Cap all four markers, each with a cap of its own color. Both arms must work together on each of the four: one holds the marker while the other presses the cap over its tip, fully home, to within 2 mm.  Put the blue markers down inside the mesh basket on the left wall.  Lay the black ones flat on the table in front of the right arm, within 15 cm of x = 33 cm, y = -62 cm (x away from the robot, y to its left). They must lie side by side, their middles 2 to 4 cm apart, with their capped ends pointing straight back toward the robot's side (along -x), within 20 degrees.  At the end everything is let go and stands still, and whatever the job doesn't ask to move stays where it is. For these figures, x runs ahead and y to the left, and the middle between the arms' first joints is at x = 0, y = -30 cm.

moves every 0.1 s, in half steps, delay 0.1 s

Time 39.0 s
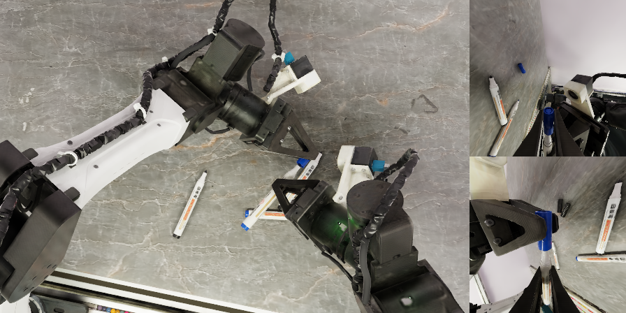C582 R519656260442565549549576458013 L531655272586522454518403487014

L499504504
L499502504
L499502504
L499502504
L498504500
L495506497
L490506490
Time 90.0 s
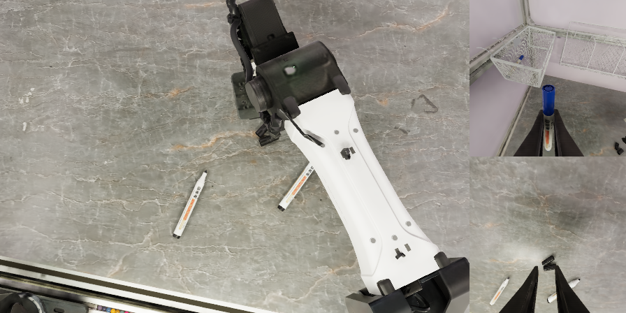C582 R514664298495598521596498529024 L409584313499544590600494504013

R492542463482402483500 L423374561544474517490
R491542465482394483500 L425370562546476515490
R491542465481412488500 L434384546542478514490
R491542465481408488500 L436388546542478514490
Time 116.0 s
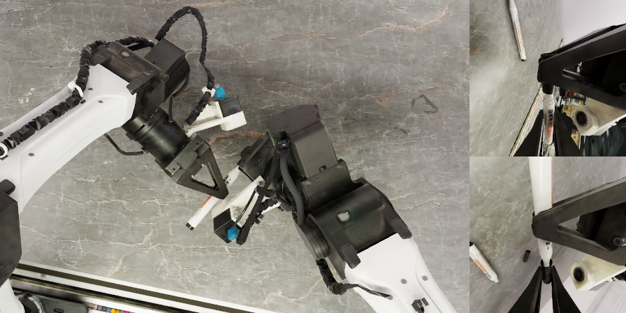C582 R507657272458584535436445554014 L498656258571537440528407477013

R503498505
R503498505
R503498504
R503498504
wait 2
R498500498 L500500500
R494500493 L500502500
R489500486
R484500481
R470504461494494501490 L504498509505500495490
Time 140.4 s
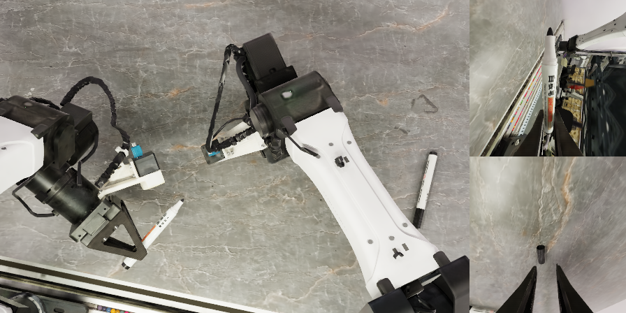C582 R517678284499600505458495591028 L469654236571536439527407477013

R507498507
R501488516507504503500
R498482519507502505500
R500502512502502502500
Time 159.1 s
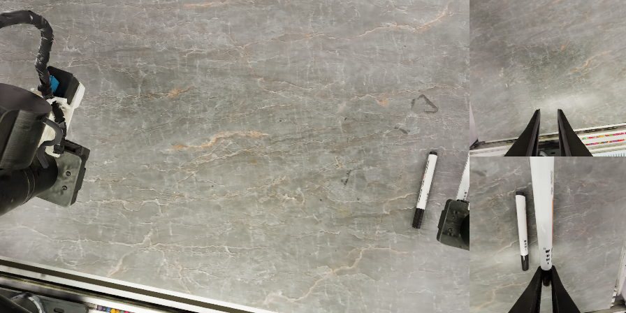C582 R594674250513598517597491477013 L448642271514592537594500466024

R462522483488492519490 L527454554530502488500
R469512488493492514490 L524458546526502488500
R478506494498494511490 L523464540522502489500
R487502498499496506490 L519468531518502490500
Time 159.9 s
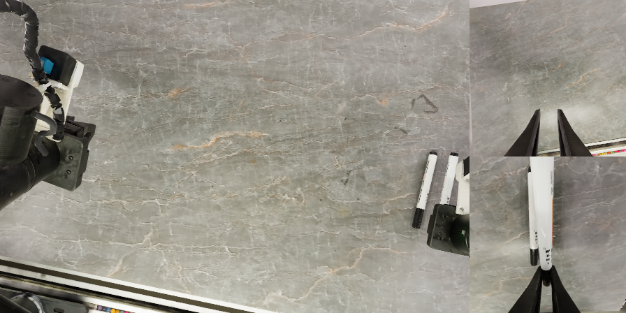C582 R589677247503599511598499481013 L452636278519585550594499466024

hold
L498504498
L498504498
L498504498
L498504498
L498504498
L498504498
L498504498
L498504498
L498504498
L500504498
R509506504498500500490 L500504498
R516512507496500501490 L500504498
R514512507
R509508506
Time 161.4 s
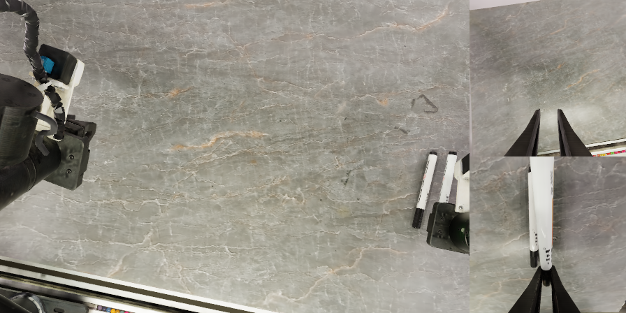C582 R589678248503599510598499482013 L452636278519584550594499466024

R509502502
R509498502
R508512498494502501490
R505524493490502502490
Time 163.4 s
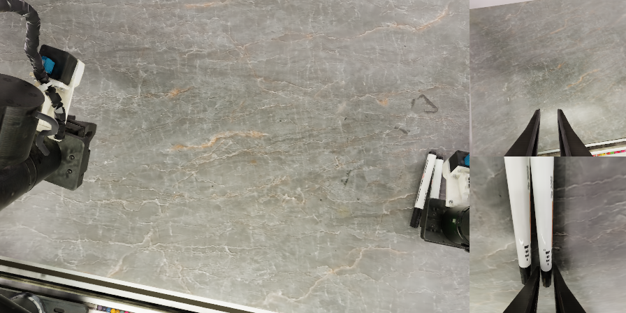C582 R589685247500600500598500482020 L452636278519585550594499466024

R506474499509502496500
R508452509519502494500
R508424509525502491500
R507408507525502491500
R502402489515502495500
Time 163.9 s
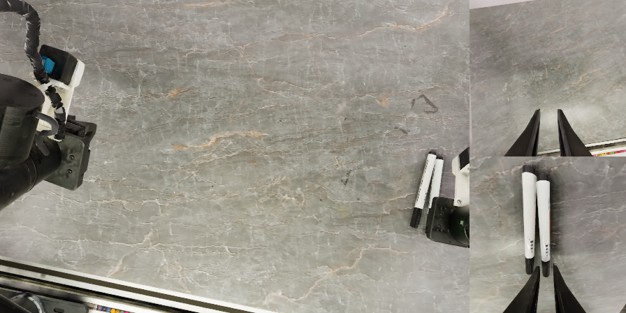C582 R590678250503600509598499482020 L452636278519585550594499466024

R498400478506502499500
R497414476
R497430476
R497460474
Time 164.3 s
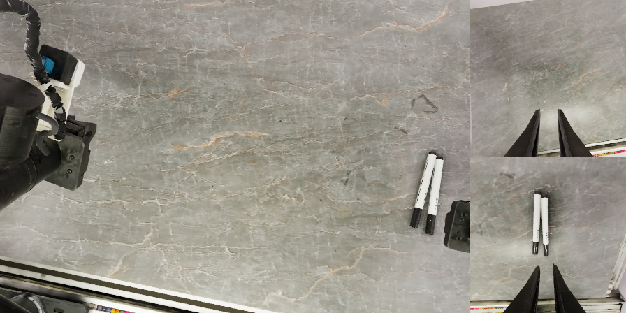C582 R589664249505599515598498482020 L452636278519585550594499466024

R498480480
R499486486
R501486494
R503486495
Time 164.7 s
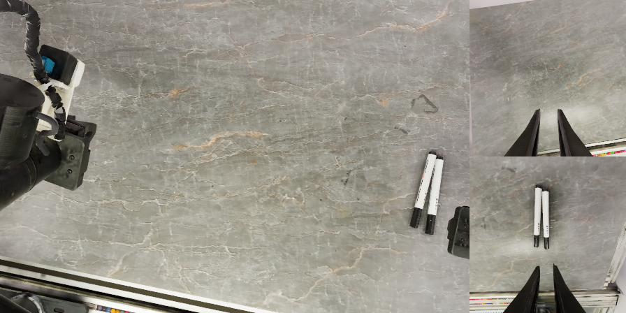C582 R589662246503599512598499482020 L452636278519585550594499466024

R504486497
R504486499
R502490502
R500494502
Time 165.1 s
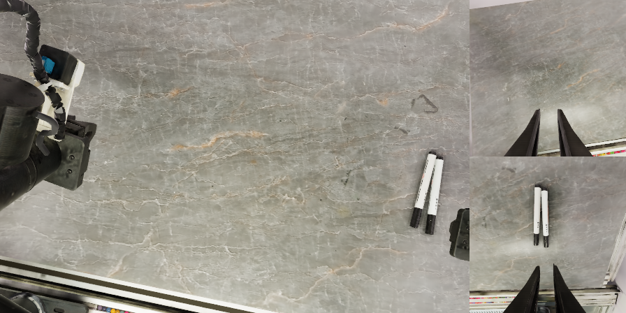C582 R589661246504599513598499481020 L452636278519585550594499466024

hold
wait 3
R502520510500498500505
R502542518502498500505
R504568528502496500500
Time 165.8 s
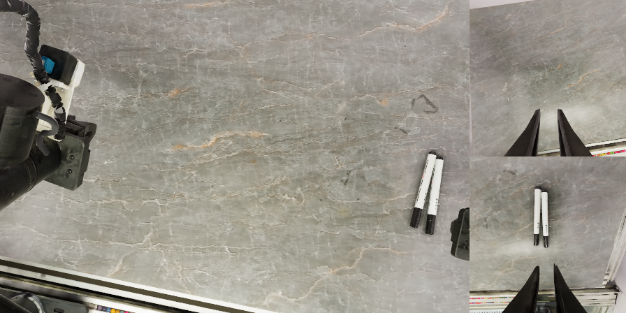C582 R589661246504599514598499481022 L452636278519585550594499466024

R502596530
R499592525496496501500
R494584511490496502500
R491576496486498503500
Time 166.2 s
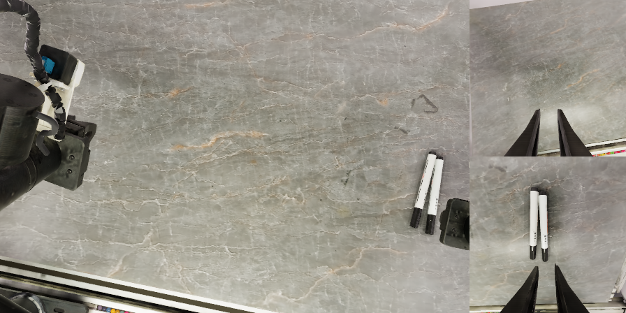C582 R590671250504599513598498482024 L452636278519585550594499466024

R492560489488498502500
R489546484491498504500
R493522495
R495512505500498500500
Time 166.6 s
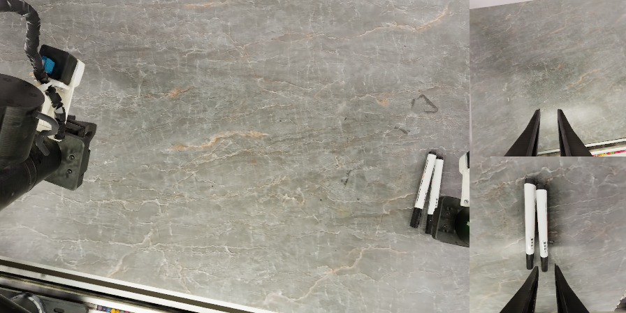C582 R590677250503599510598499482024 L452636278519585550594499466024

R495512503
R495512503
R493532495491498504500
R489550488483498506500
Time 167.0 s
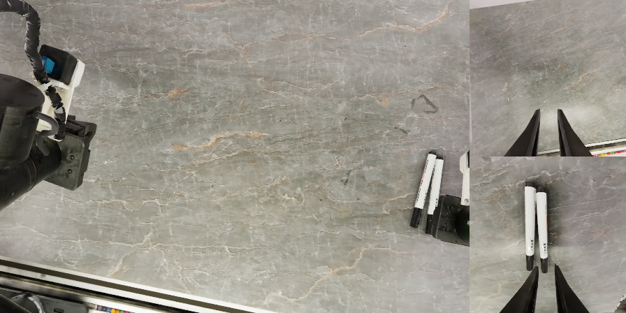C582 R590677250503599511598499482024 L452636278519585550594499466024

R489554484481498506500
R489544484483498506500
R489532488487498505500
R489530488489498504500
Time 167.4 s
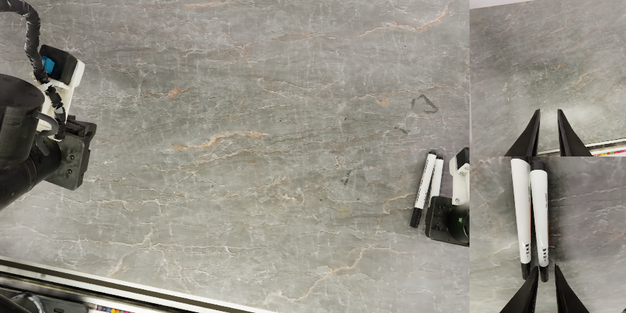C582 R590683249501600503598500482024 L452636278519585550594499466024

R489532488487498505500
R491532487487498505500
R491528487489498504500
R489530486489498504500
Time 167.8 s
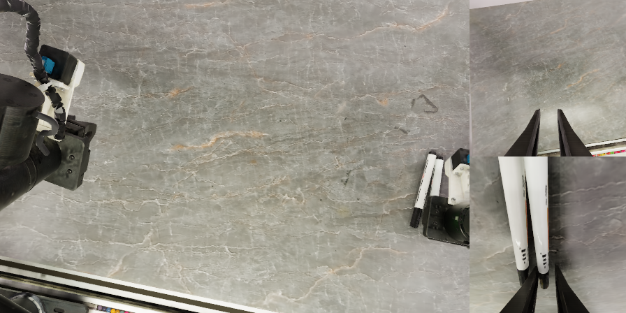C582 R590685248500600499598500482024 L452636278519585550594499466024

R491528484488498502490
R491528484490498502490
R491526484490498502480
R489524484493498504486
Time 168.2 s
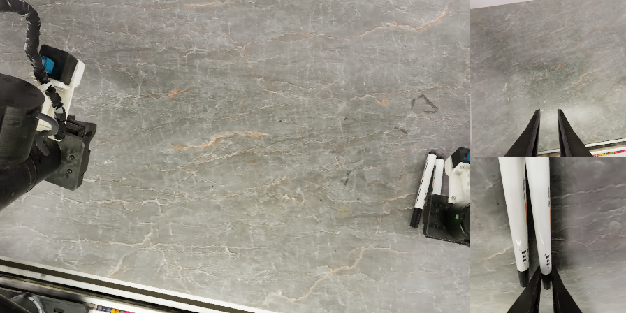C582 R590685249500600499598500482014 L452636278519585550594499466024

R491510487496498501488
R494498493502498500488
R500484500508500498488
R506468507513502495490
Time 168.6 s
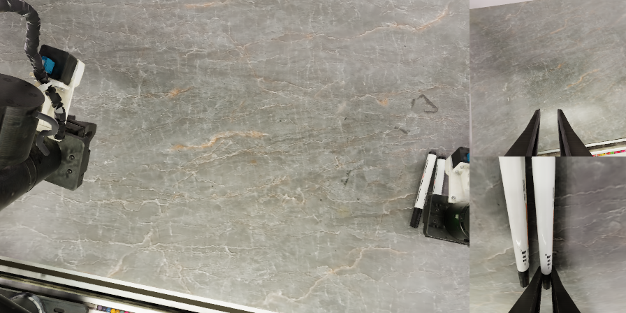C582 R590685249500600500598500482013 L452636278519585550594499466024

R511464506513506495490
R515470505512510498490
R510486500504508499490
R507496496500508500490
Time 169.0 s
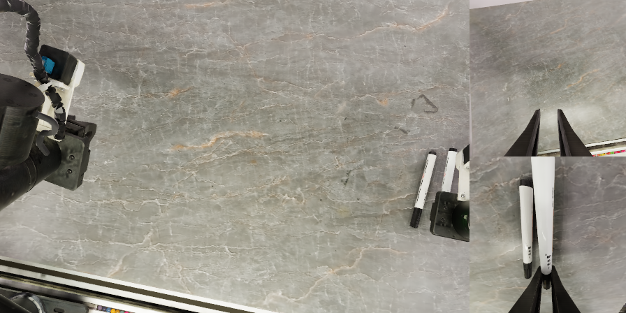C582 R592680251503600508598499481013 L452636278519585550594499466024

R503498495
R502498498
R502498498
R502498498
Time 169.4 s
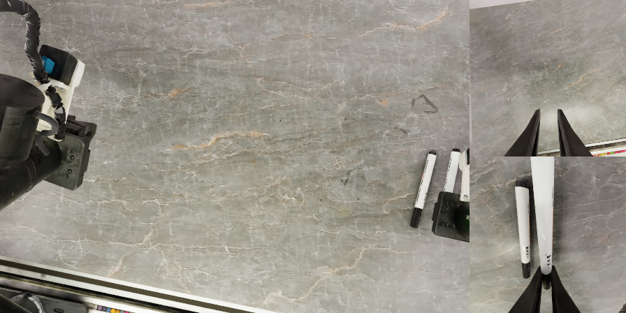C582 R592680251503600508598499480013 L452636278519585550594499466024

R502498498
hold
hold
hold
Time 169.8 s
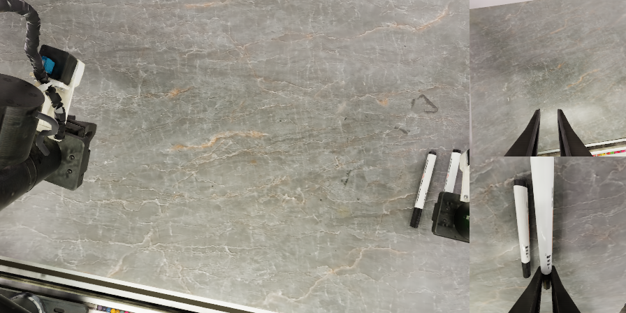C582 R592680251503600508598499478013 L452636278519585550594499466024

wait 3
R499510496496500501490
R496522493493500504490
R496530489489500504490
R495540485485500505490
R492544483483498508490
R492542481485498507490
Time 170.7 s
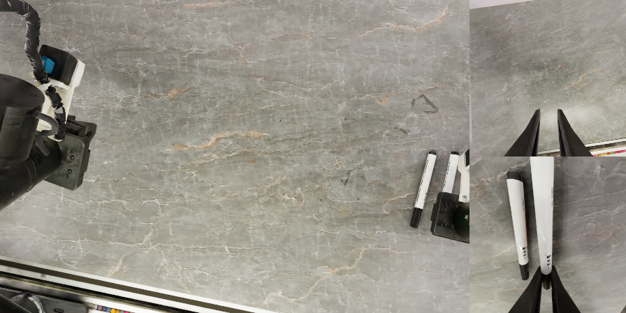C582 R592683250502600504598499478013 L452636278519585550594499466024

R493536485487498505490
R493534485487498505490
R493530487489498504490
R494524489491498504490
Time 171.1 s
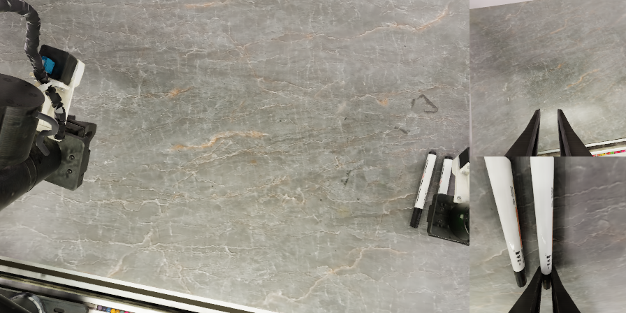C582 R591685249500600500597500478013 L452636278519585550594499466024

R494520491493498504514
R494518491493498504500
R494518491493498504500
R492516491493498504493
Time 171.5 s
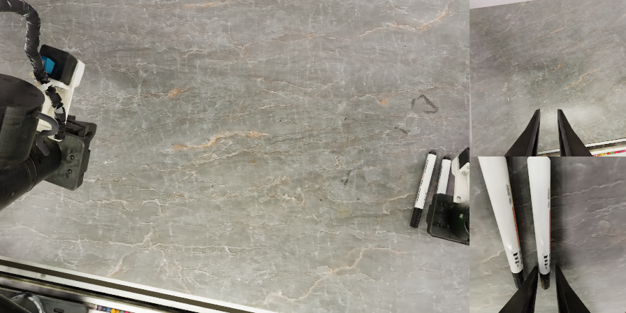C582 R592685249501600500597499478025 L452636278519585550594499466024

R494516491495498503500
R494514491495498503500
R496506493498498500504
R497496496502500500500
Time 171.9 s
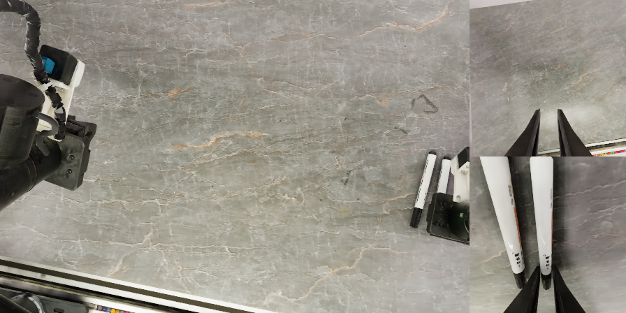C582 R591685249500600499597500478019 L452636278519585550594499466024

R501476504509500496500
R503454514519500494500
R505426513525498491500
R504410511525498491500
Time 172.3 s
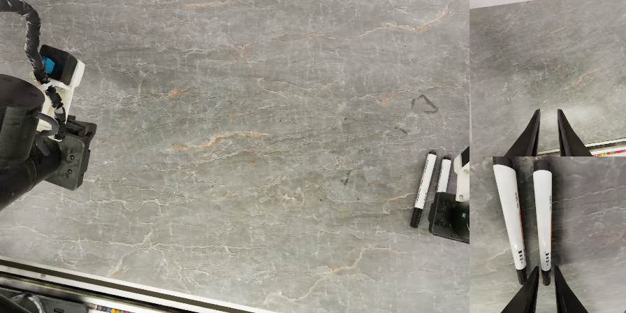C582 R592682250501600504597500478022 L452636278519585550594499466024

R499404494515498495500
R496400482508498498500
R496414478
R496432478
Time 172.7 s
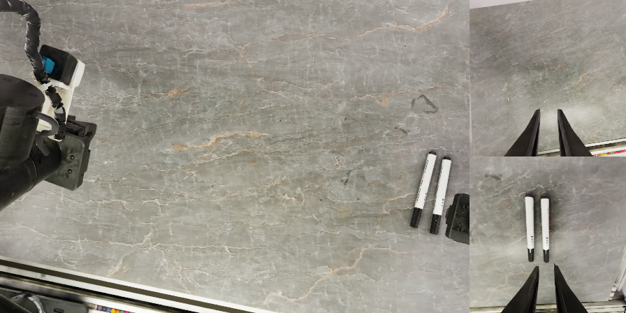C582 R592667251504599513597499477022 L452636278519585550594499466024

R494462479
R494484483
R496490489
R499490496
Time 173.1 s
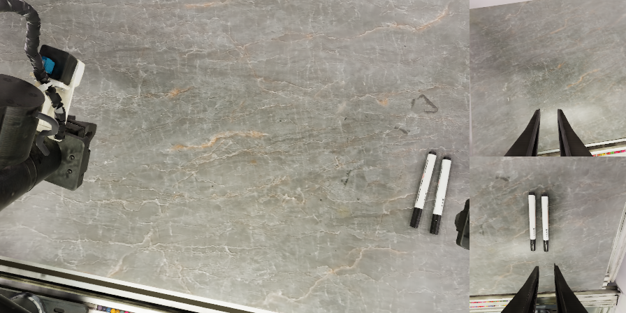C582 R592662248504599512597499477022 L452636278519585550594499466024

R500490498
R500490500
R500490502
R500492502
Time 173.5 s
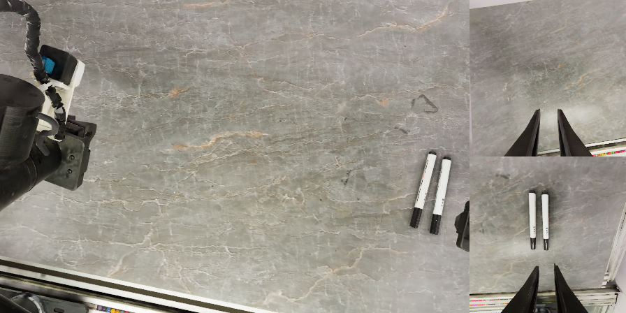C582 R591661248504599512598499478022 L452636278519585550594499466024

hold
hold
hold
hold
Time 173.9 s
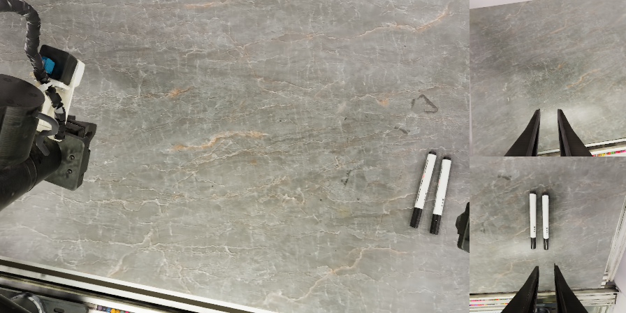C582 R591661248504599512598499478022 L452636278519585550594499466024

hold
hold
hold
hold
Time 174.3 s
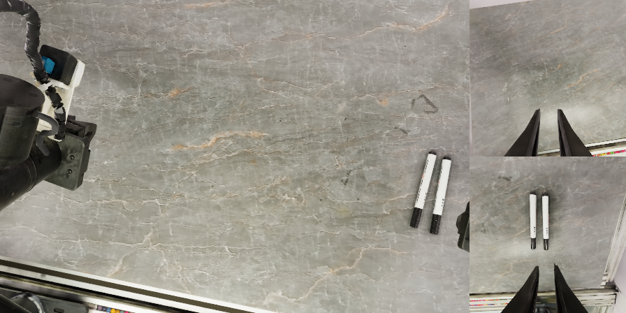C582 R592661248504599513598499478022 L452636278519585550594499466024

hold
hold
hold
hold
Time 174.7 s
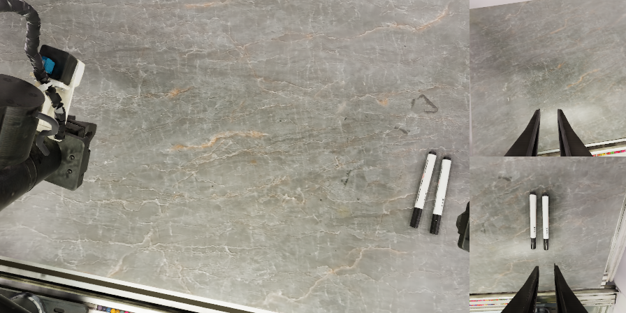C582 R592661248504599513598499478022 L452636278519585550594499466024

hold
hold
hold
hold
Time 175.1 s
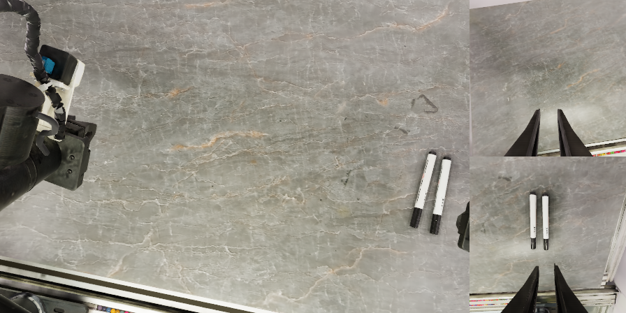C582 R592661248504599513598499478022 L452636278519585550594499466024

done
